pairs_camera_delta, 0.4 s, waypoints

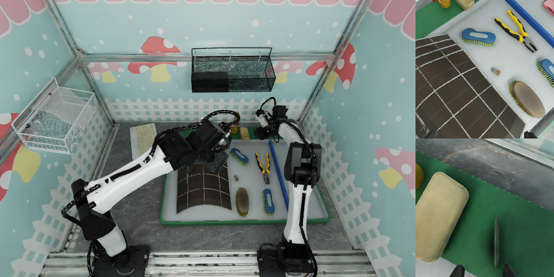R 275 -29 1068, -30 11 95, 89 -32 32, 32. L 31 62 701, 40 12 91, 76 51 -40, 64. Camera 878, 2 -64 -77

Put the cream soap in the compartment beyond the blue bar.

R: position x=-67 y=+57 z=-101 rotation rx=-7.2 ry=-2.6 rz=-13.7 grip=+1 | L: position x=+0 y=+0 z=+0 rotation rx=+0.0 ry=-0.1 rz=+0.1 grip=-1
